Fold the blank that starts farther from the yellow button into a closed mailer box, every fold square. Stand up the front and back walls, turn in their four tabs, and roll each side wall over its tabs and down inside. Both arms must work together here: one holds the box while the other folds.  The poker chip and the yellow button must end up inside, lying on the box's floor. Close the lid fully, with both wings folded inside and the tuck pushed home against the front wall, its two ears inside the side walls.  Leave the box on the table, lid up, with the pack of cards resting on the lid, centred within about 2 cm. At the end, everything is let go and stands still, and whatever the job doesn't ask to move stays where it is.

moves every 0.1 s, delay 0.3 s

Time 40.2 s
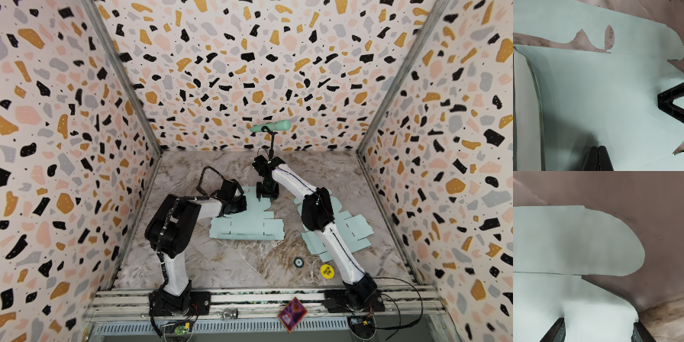C549 R516716390493600499600507498049 L492715381541579546589455496000

R479484495500498505500 L495508498497498500500
R479481494501498507500 L495508498497498500500
R478480494503498508500 L495509498497498500500
R477480494504498509500 L495509498497498500500
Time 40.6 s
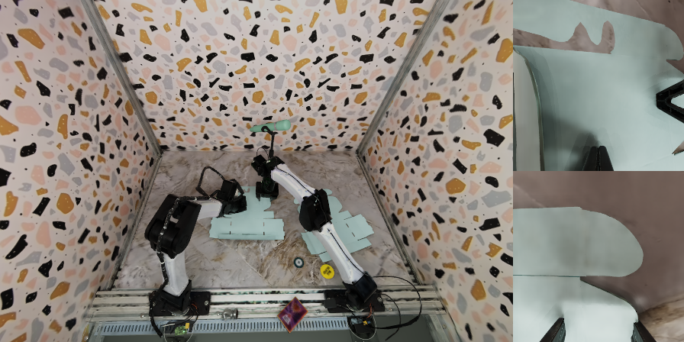C549 R516716390495600498600505497049 L492715381541578547589455496000

R476474495505498511500 L495509498497498501500
R475473495505498514500 L495508498497498500500
R473472495505498517500 L495509497497498500500
R472472495506498520500 L495509497497498500500
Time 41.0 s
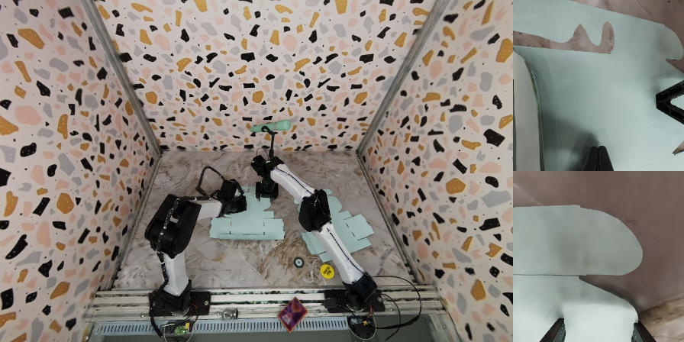C549 R516717390494600499600506497049 L492715381541578547589455496000

R471471498506498521500 L495509498497498500500
R471472499507498522490 L495509498497498501500
R471473500507498521490 L495509497497498501500
R469473501508499522494 L495509498497498500500
